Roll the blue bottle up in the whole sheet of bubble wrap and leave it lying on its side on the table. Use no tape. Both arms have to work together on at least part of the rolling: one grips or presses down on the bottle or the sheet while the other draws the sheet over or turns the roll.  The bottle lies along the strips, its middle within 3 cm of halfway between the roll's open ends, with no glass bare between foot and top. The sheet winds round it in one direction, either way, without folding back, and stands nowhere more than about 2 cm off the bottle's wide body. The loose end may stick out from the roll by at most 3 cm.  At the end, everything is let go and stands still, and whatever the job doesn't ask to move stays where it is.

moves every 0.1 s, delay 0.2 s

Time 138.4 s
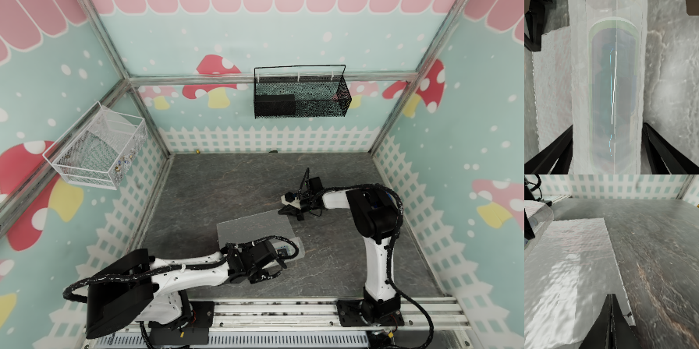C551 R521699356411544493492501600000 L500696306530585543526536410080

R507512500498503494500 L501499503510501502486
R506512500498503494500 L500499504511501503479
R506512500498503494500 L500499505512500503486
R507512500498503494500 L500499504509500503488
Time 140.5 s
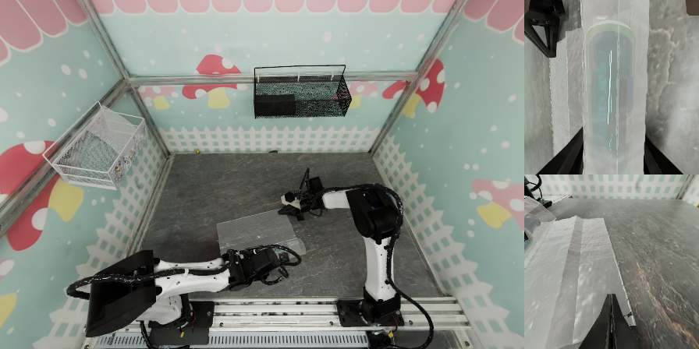C551 R521699356411544493492501600000 L500696307529581552524546415054

R507511500498503494500 L501491494473502493490
R507512500498503494500 L502490494471502492490
R507512500498503494500 L503490494469502491490
R507512500498503494500 L503491492467501490490
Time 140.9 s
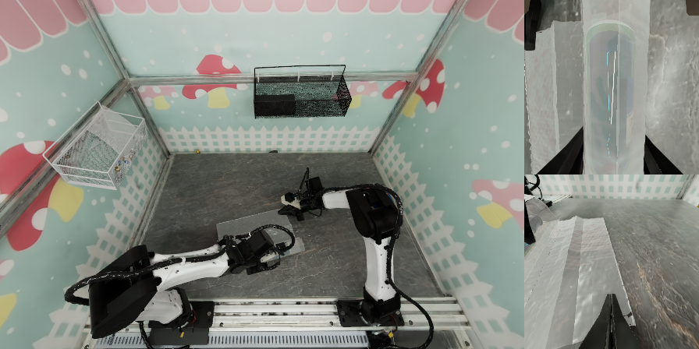C551 R521699356411544492492501600000 L500696308534589532527523406054

R507512500498503494500 L503493490464501489490
R507512500498503494500 L504494487463501489490
R507511500498503494500 L504496483462502488490
R507511501498503494500 L504498479463503489490
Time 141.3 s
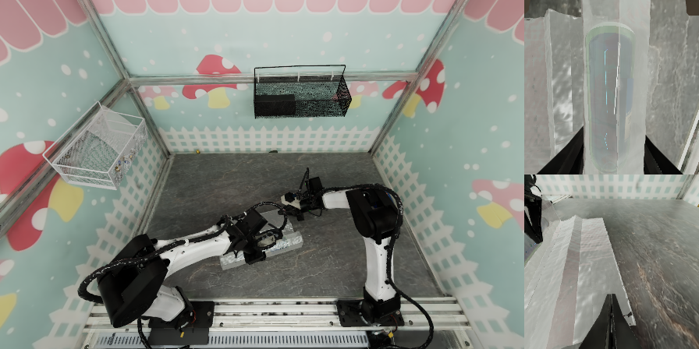C551 R521699356411544492492502600000 L500694311540591509529497404054

R507512500498503494500 L504499475463504489490
R507512501498503494500 L503500472464504490490
R507511501498503494500 L503502471465504490490
R507511501498503494500 L502505470466505490490
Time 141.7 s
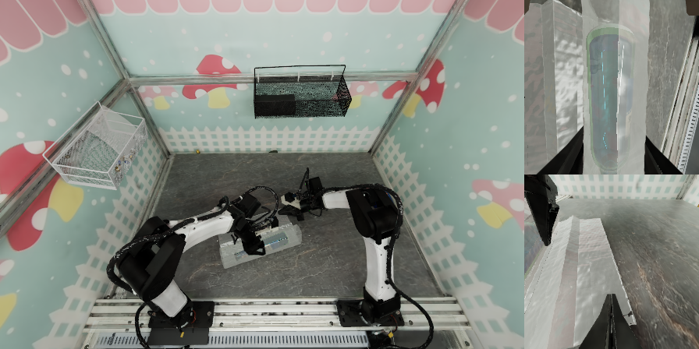C551 R521699356411544492492502600000 L500693314549586487531469410054

R507512501498503494500 L502507469467505491490
R507512501498503494500 L501507470474506493490
R507511501498503494500 L500506472483507496490
R507511501498503494500 L499506474489507499490
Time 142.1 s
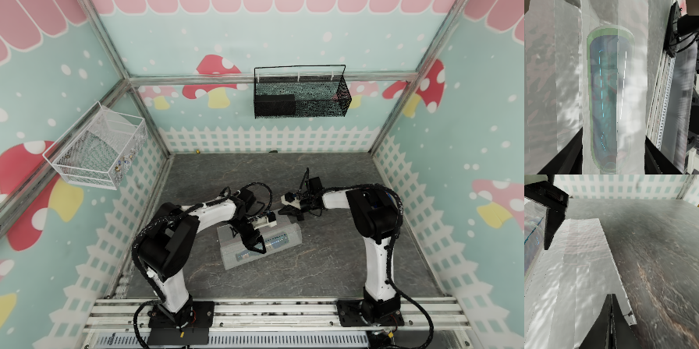C551 R521699356411544492492502600000 L501692313558575468528444422054

R507511501498503494500 L498506476492508500490
R507511501498503494500 L498506478494508500490
R507511501498503494500 L498506478494508500490
R507512501498503494500 L498506479494507500490
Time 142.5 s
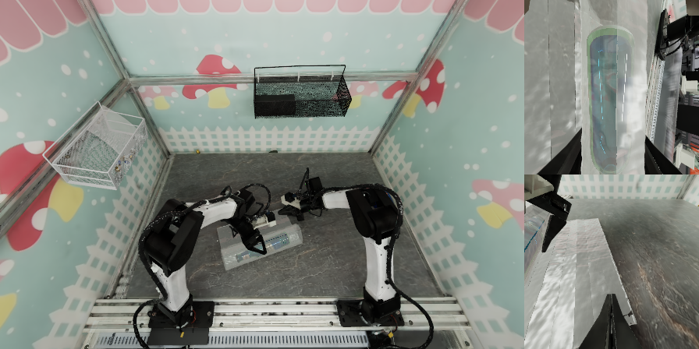C551 R521699356411544492492502600000 L502693312560571463527439426054

R507512501498503494500 L498506479494507500490
R507511501499503494500 L498506479494507500490
R507512501499503494500 L498506479494507500490
R507511501499503494500 L498506479494507500490
R507511501499503494500 L498506479494507500490
R507511502499503494500 L498506479494507500490
R507511501499503494500 L498506479494507500490
R507512501499503494500 L498506479494507500490
R507512502499503494500 L500500500500500500490
R507511501499503494500
R507511501499503494500
R507512501498503494500 L500500498
R507512502499503494500 L499503499
R507511501499503494500 L499505499499501502490
R507512501499503494500 L499506499499501502490
R507511501499503494500 L499507500499501503490
R507512501499503494500 L499507500499501503490
R507512501499503494500 L499507500499501503490
R507512501499503494500 L499506500499501502515
R507511502499503494500 L499505501499501502515
R507511502499503494500 L499502501498501502522
R507512502499503494500 L498499500499501502512
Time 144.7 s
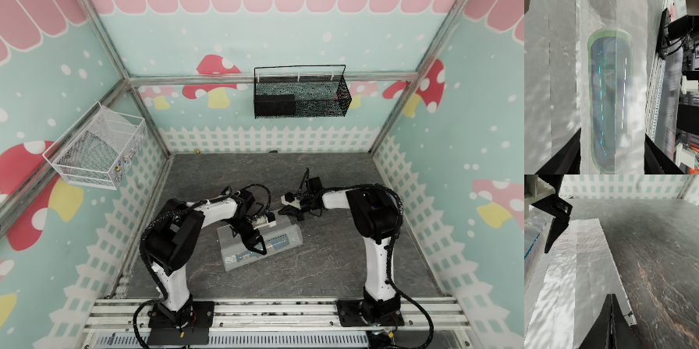C551 R521699356411544492492502600000 L502693312560571463527438426062

R507512502499503494500 L497498501500501503518
R507511502499503494500 L495497502500501503512
R507511502499503494500 L494494505500501504509
R507511502499503494500 L492492508501501504500
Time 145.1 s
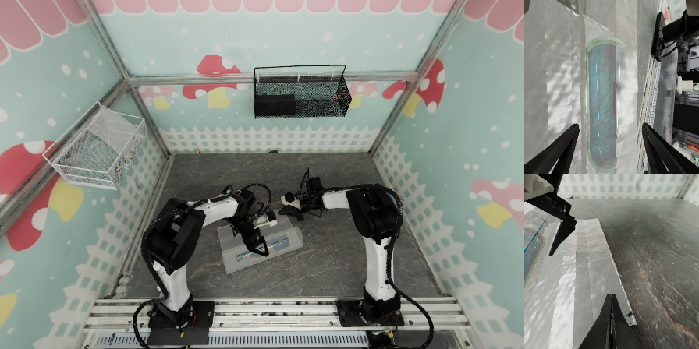C551 R521699356411544492492502600000 L503692312561569461526436427086

R507511502499503494500 L492487510500501503500
R507511502499503494500 L490483512
R507511502499503494500 L490480512499499502500
R507511502499503494500 L490478510500499502500
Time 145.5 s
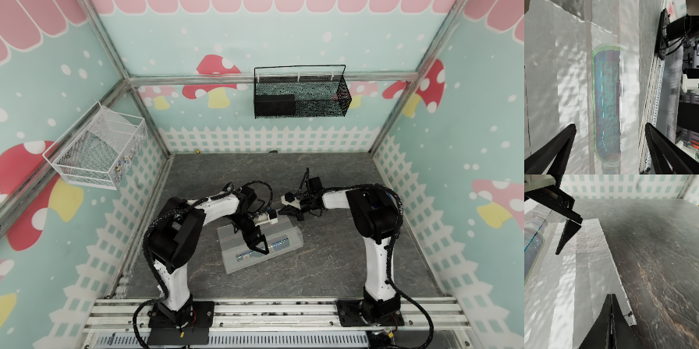C551 R521699356411544492492502600000 L502691315558572463526440424091

R507511502499503494500 L491477508503500503500
R507512502499503494500 L492477508506500503500
R507511502499503494500 L491477511511500504500
R507512502499503494500 L491475513515500504500
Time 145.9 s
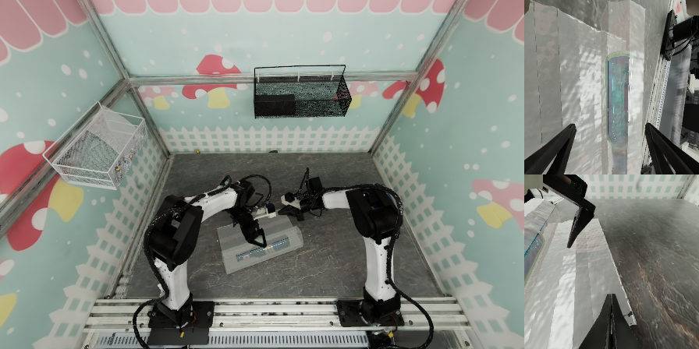C551 R521699356411544492492502600000 L500689321555576467529445421091

R507511501499503494500 L494474511513500502500
R507511501499503494500 L497475507508499499500
R507511502499503494500 L499479502504499498500
R507511502499503494500 L500481500502499497500
